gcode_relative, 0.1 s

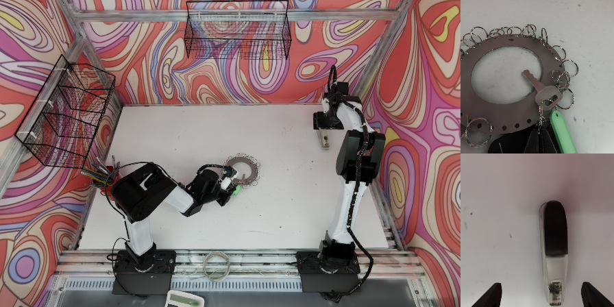R 525 -373 96, 39 -3 -92, -2 -100 2, 70. L 281 14 19, 52 -63 -58, -77 -64 0, 2. Camera -184 -1 937, 56 2 -83, 1 -100 -2

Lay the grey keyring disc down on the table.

T1 G91 G1 X0.0 Y0.0 Z0.0 A0.0 B0.0 C0.0 S70.4
T2 G91 G1 X0.3 Y0.3 Z-0.7 A0.3 B0.1 C0.1 S0.0
